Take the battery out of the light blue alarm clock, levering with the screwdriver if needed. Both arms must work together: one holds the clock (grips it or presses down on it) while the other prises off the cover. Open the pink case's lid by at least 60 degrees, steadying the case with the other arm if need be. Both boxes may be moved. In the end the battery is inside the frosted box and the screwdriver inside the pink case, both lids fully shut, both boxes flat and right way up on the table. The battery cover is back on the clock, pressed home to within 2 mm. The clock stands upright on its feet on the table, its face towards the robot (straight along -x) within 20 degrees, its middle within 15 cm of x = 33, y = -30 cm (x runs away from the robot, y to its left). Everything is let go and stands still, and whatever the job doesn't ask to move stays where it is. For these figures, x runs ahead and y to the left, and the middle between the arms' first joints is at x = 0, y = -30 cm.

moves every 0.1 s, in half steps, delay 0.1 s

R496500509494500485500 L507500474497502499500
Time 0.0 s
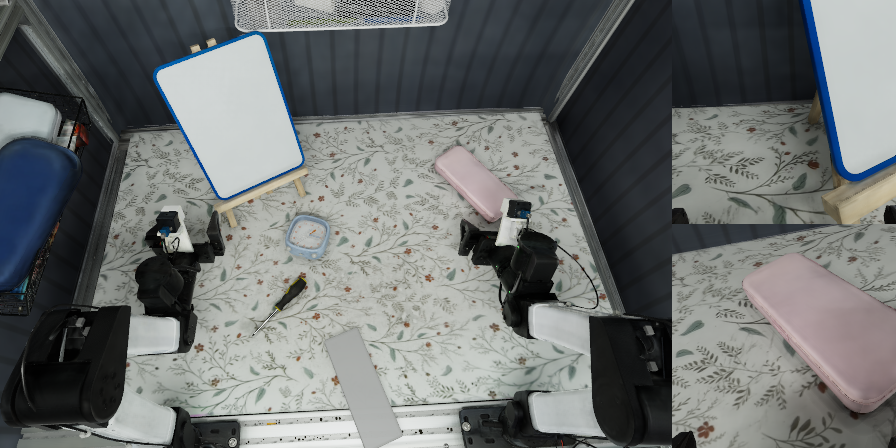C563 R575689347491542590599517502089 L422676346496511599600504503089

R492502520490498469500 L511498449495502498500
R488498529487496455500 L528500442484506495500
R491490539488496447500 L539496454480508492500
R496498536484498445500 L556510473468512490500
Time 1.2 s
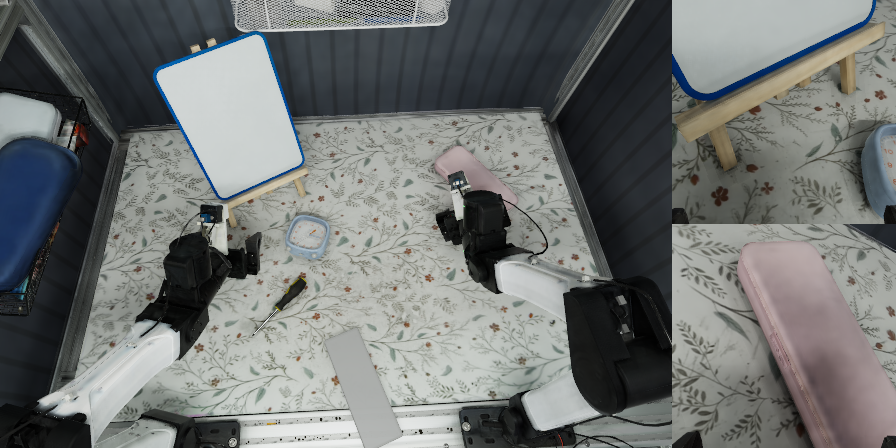C563 R569690360519557580587452514083 L449679336516556581599494484089

R499498528482500440500 L558548474441504508500
R499496528482500440495 L560544473441504513500
R499494528484500440495 L560538473444504514500
R501492527485500442500 L552536470448504516500
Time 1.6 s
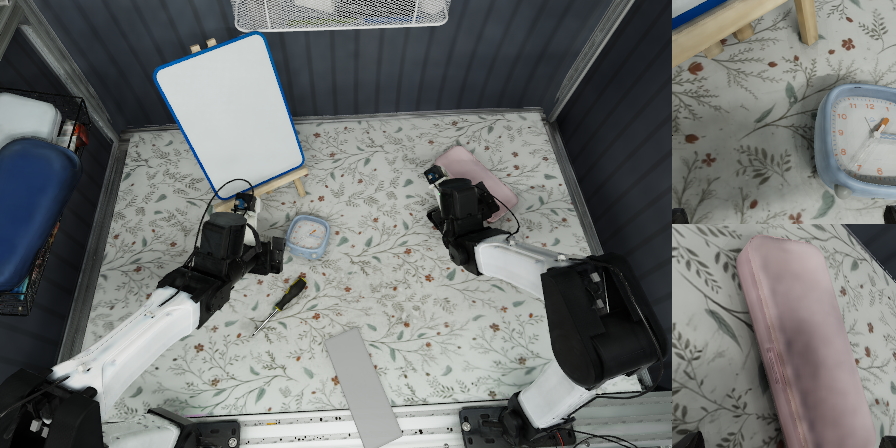C563 R567691365533556576570431521078 L461684335518576562598493480089

R502492521486500448500 L540532470453502518500
R503492519488500456500 L530528471459500517500
R503490514492502468500 L515520476472498515500
R502490512493502474500 L509516479477498512500
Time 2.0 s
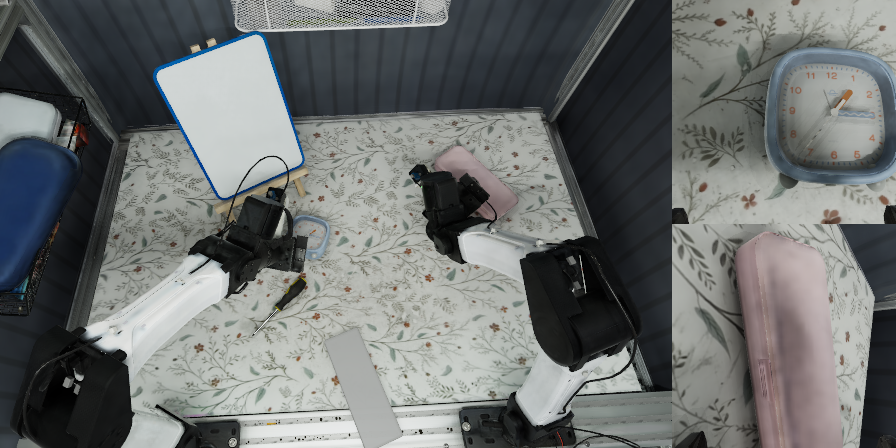C563 R567691368543553573554420526078 L469688333515587546597495478089

R499490512494502476500 L507512483480498513500
R496492514495500478500 L512508489483500511500
R495492512496500480500 L513508491485500510500
R495494512497500481500 L511508490485500510500
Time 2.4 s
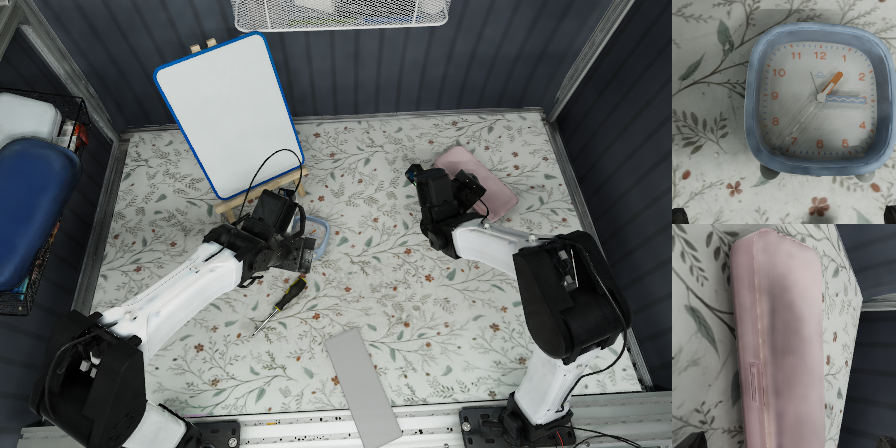C563 R567691369548551572546416529078 L472689331513591539597496477089

R495492512497502481500 L511506492485498510500
R496492514498502483500 L511506492486498512500
R495492512497502486500 L507506492489498510500
R497492508499502489500 L500504491491498509500
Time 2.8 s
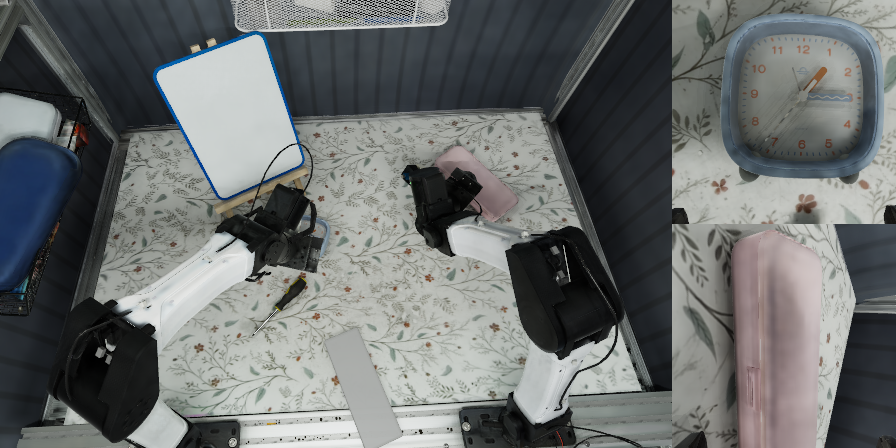C563 R566691370551549571541414530078 L475690331510594534597498476089

R497492506498502492500 L494504492494498506500
R496494505499500494500 L494500497496498505500
R496494505 L495500498
R496494505 L496500497
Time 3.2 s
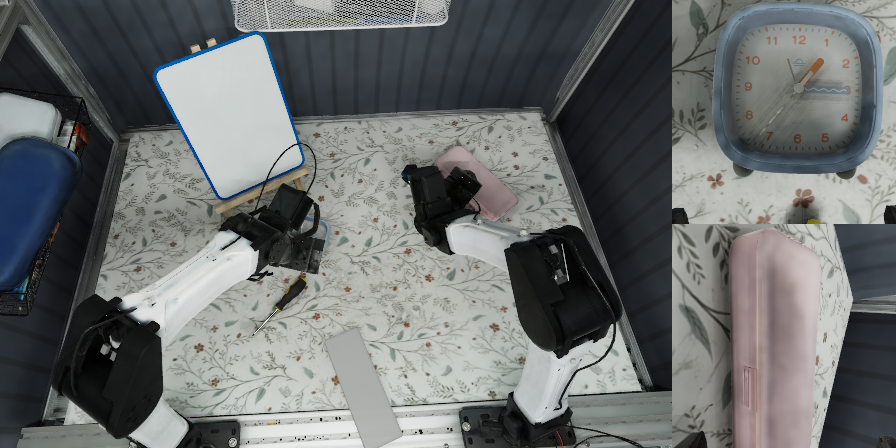C563 R566691370552549571539413531078 L474690330509594532597499476089

R496496505
R497496504
hold
hold
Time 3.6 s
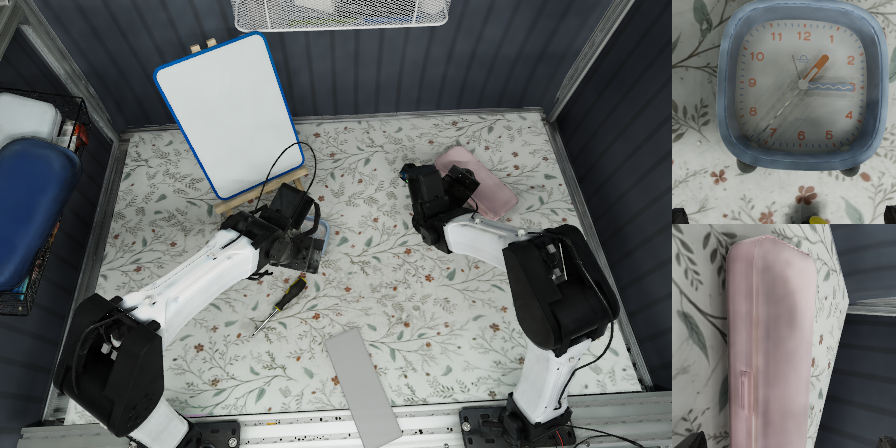C563 R566690371552548571538413531078 L474690330508595531597500477089

hold
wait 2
R511510512501504502500 L509508509500504500500
R522520525501506502500 L516516517500508500500
R533526532501508502500 L517522520500510500500
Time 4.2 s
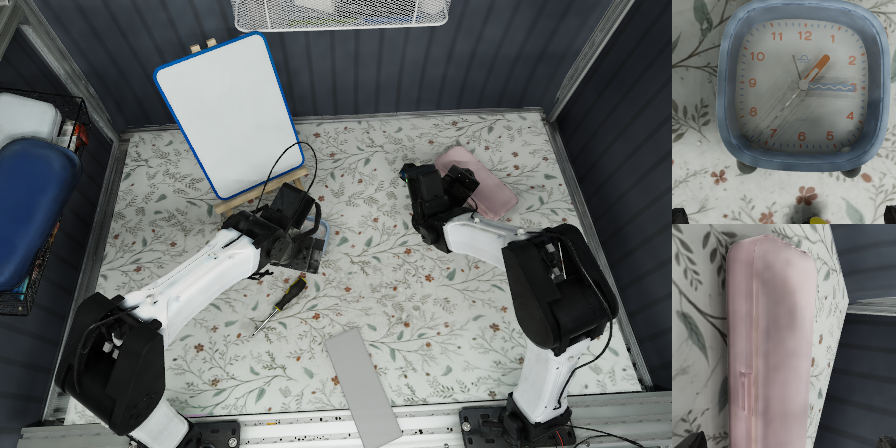C563 R566691372553548570537413531078 L474691331507595530597500477089

R538526534503508501500 L519524519502510499500
R540512533504506503500 L517520518504510498500
R534502530506502503500 L517516518505508497500
R527494529506500503500 L514514518504506495500
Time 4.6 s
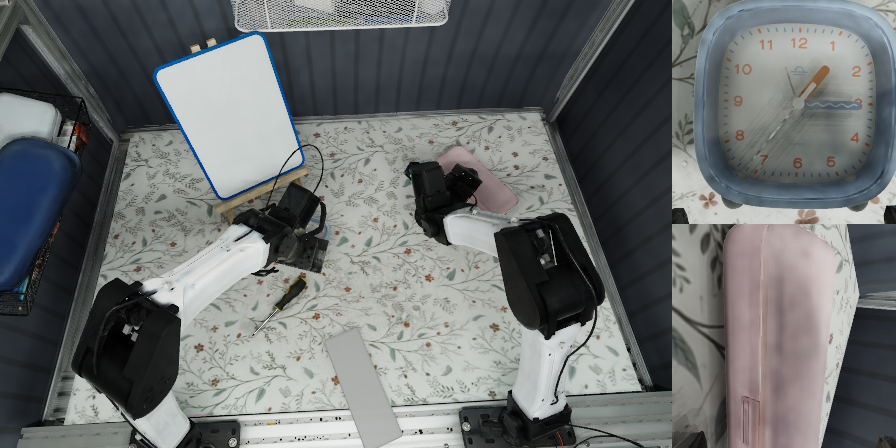C563 R572696376557548567537413531078 L476696333506596529597501475089

R523494526507498505500 L514516518504506495500
R515496524506498506500 L513518516504506495500
R509498518505498504500 L510520515504504495500
R506496515505498504500 L509520513503504496500
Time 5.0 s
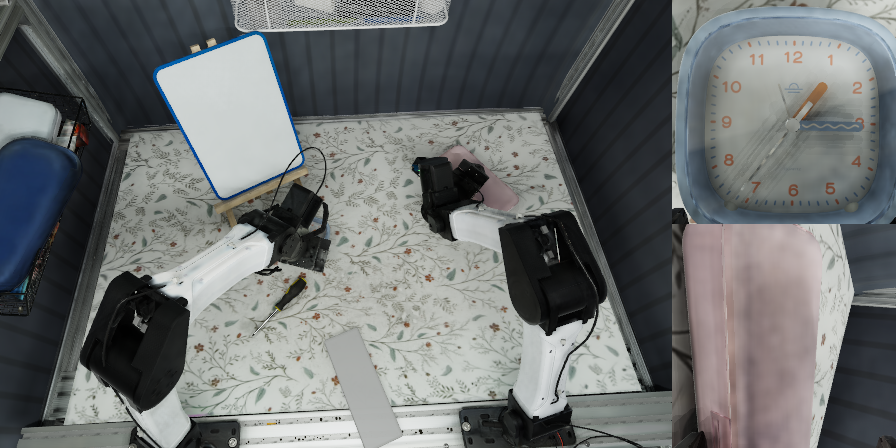C563 R574695378557547567537412530078 L477698334507595530597501474089

R504494512505498504500 L508522511
R505488509505498504500 L506520506
R506480511506498506500 L503512505
R506470511506498506500 L503504505503504496500
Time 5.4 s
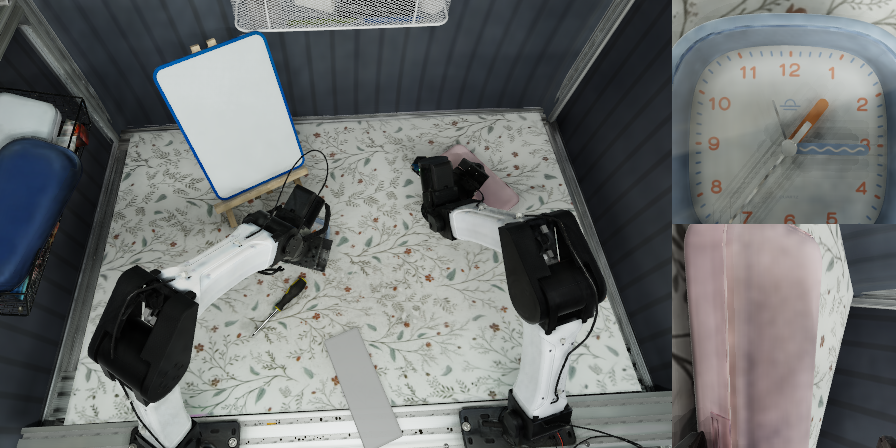C563 R574695378557547567537412531078 L477701335507595530597501474089

R508460511506498506500 L502504504
R512448514505498504500 L504504503
R516438514506498506500 L503504501
R523424517506498506500 L502504499
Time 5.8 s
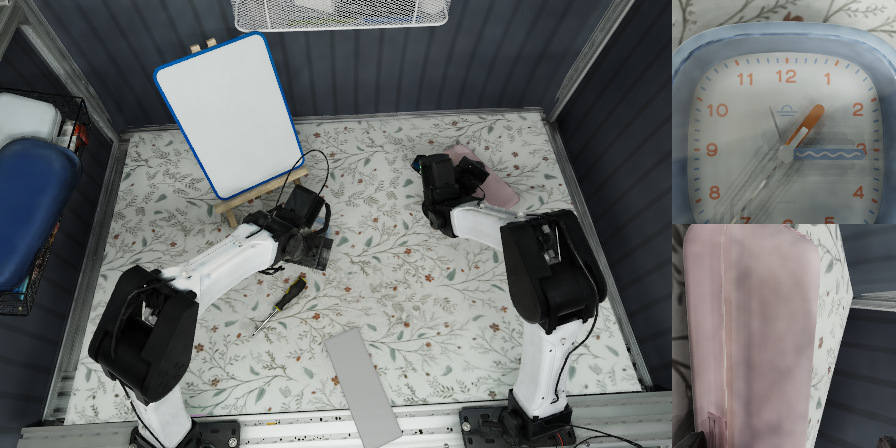C563 R575694379557548567537413532078 L478700336508595531596501473089

R526412520508498507500 L501504497
R530410523507498505500 L500504496499502498480
R533414523507498505500 L501502497499502498480
R535422524507498505500 L498502496500500500482
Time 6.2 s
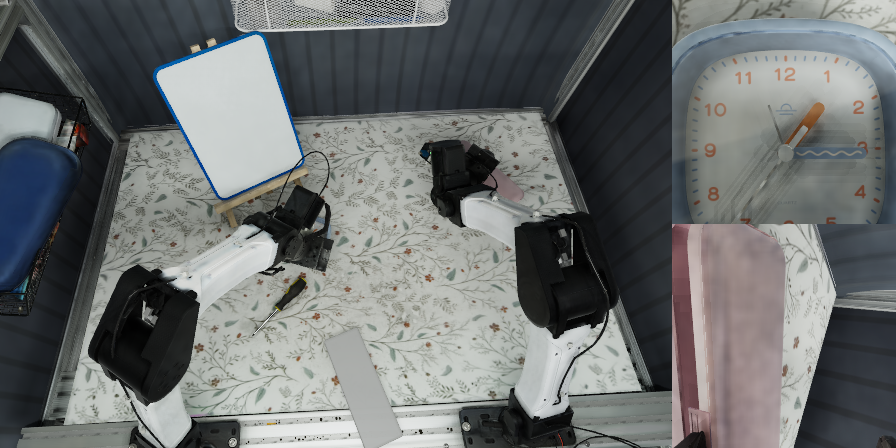C563 R579685383557548567537413531078 L478701336509594532596501472088

R538428525505498504500 L498500496498500501482
R543430525505496504500 L498500496498500501483
R544430527507496505500 L497500495
R544438527507496505500 L497500495
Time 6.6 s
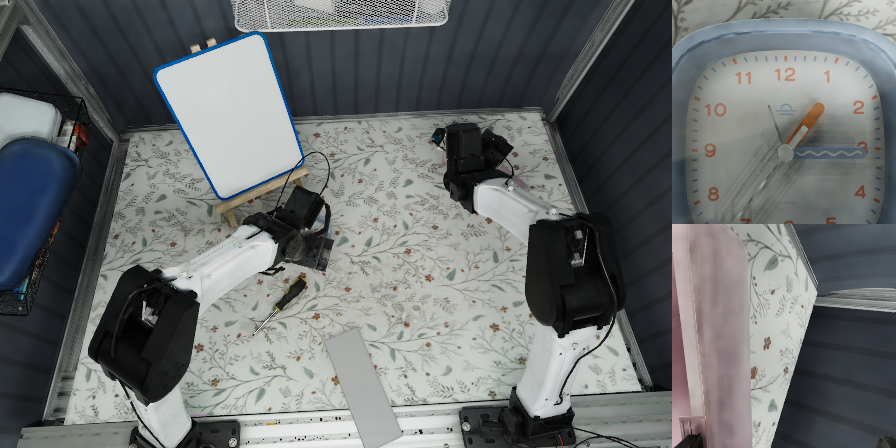C563 R586679387557548566538413531078 L478701336509594532596501472088

R538446525507496505500 L497500495
R530452523506496503500 L497500495
R524462519505496504500 L497500495
R520472517505494504500 L497502495
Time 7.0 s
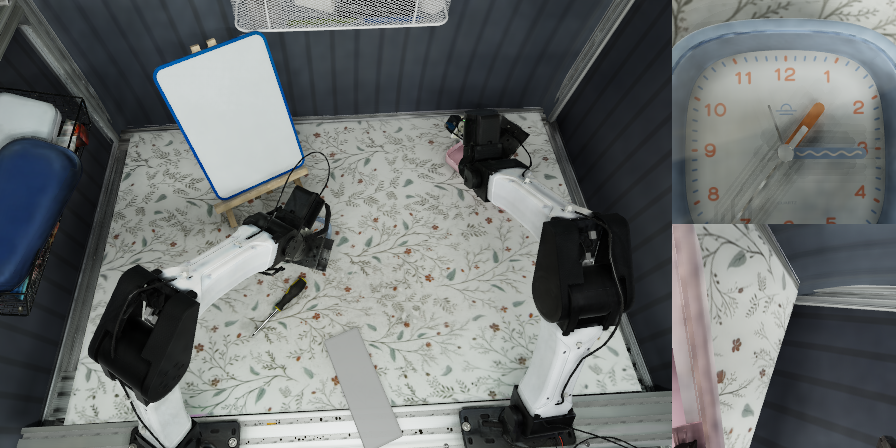C563 R590674390557548567538412530078 L478701336509594532596501472088

R519480515503496505500 L498500496
R515486512502496504500 L497500495
R515486512504496503500 L498500496
R516490514 L498500496
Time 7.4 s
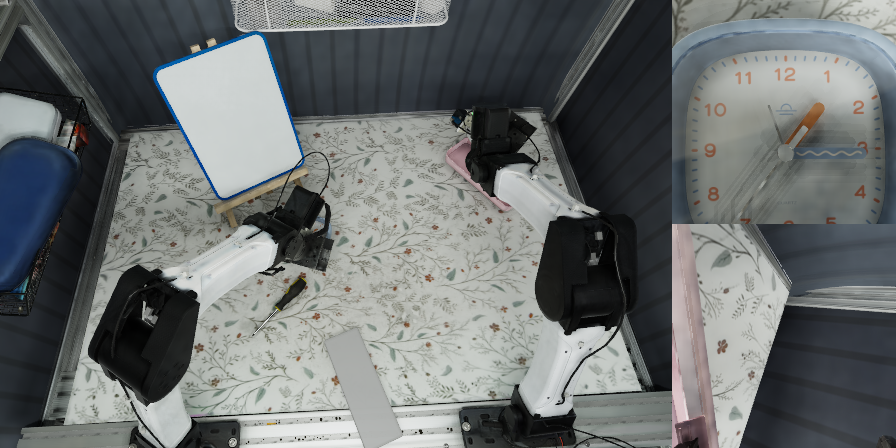C563 R592672391557548567538412530078 L478701336509594532596501472088

R517494516 L498500496
R516492514505498504500
R511494512503498505500
R507496510503498505500
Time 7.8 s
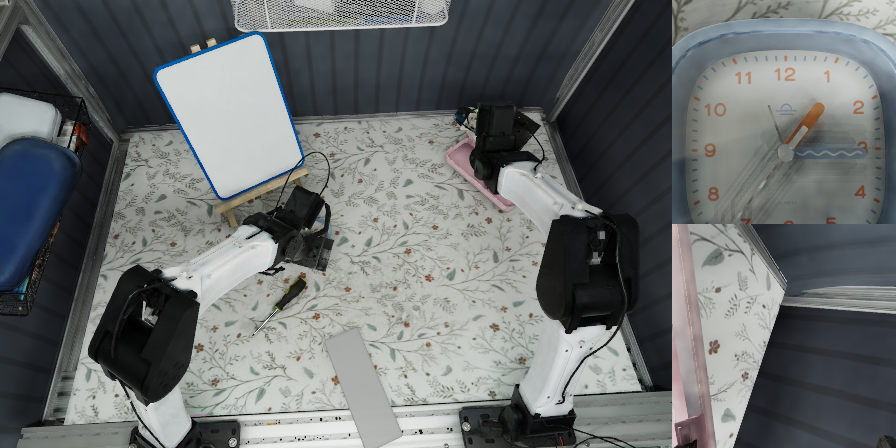C563 R594672392557548567538412530078 L478701336509594532596501472088

R505498509503496505500
R506498506
R506498506
R505498504
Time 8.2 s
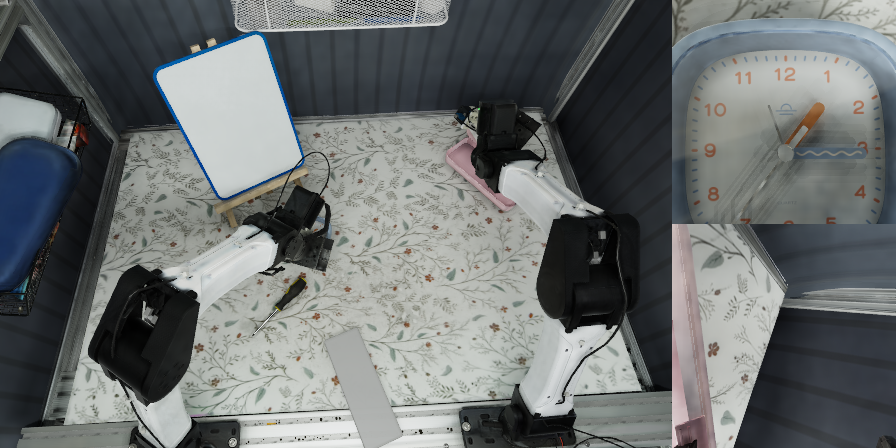C563 R594672393556548568539413530078 L478701336509594532596501472088

R502496504
R499496503
R499496503
R499496503
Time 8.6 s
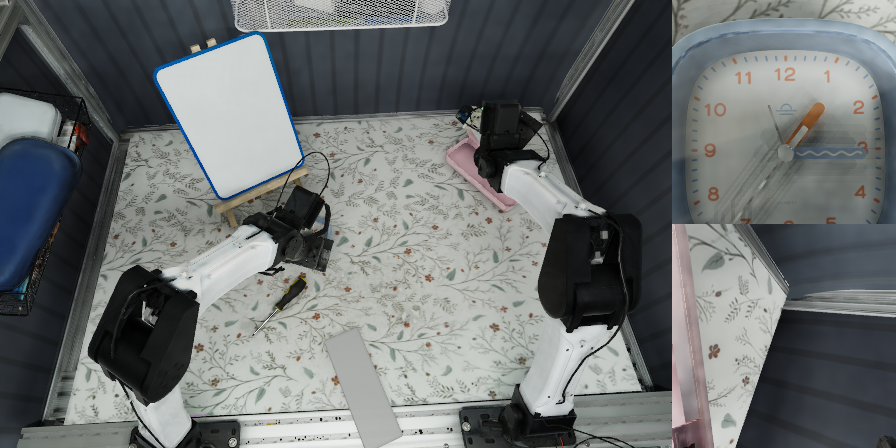C563 R595672393554549568540413530078 L478701336509594532596501472088

R501496502
hold
hold
hold
